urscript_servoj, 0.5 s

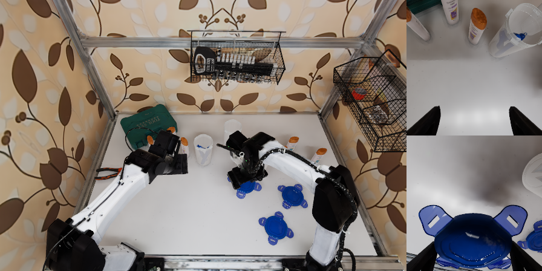R joints 37 107 89 -71 1 14, 279 -91 104, 1 0 -100, 40 -92 0, 87. L joints -26 76 66 -48 -6 -25, 310 177 182, 51 -13 -85, -2 -99 14, 80. Camera -119 61 887, 63 1 -78, 0 -100 -1
servoj([0.6531, 1.8725, 1.5512, -1.2443, 0.0101, 0.2473]) # right
rq_move(20) # right
servoj([-0.4564, 1.3279, 1.1455, -0.8397, -0.1001, -0.4344]) # left
rq_move(37) # left

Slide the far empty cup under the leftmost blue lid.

servoj([0.5408, 1.6567, 1.4260, -1.3903, 0.0080, 0.4312]) # right
rq_move(32) # right
servoj([-0.6928, 1.3191, 0.9463, -0.3207, -0.3482, -0.5101]) # left
rq_move(17) # left
